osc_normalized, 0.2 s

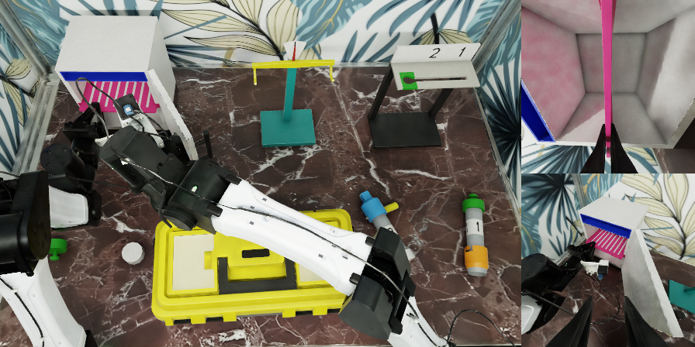R 358 192 246, 75 40 -53, 48 -88 1, 41. L 521 350 128, 100 -4 3, 3 0 -100, 5. Camera -3 -2 843, 45 0 -89, -1 -100 0

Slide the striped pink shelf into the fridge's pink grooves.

[0.000, 0.000, 0.000, 0.000, 0.000, 0.000, 0.15, 0.032, 0.001, 0.001, 0.000, 0.000, 0.000, 1.00]
